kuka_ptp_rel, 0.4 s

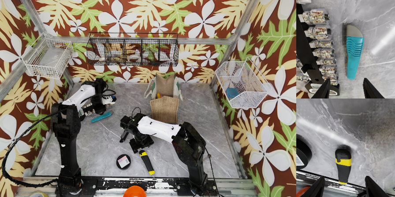R joints 55 110 84 -71 -3 26, 175 -27 75, -12 -8 -99, 48 -87 1, 63. L joints -9 124 105 -68 -7 52, 427 263 74, 5 12 -99, -87 -49 -10, 51. Camera -120 -56 886, 63 0 -78, 1 -100 0

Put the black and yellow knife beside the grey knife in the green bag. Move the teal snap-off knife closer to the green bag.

R: PTP_REL {A1 -0.92, A2 7.43, A3 3.84, A4 -3.53, A5 -2.77, A6 -1.95}
R: GRIP(63.5)
L: GRIP(50.9)
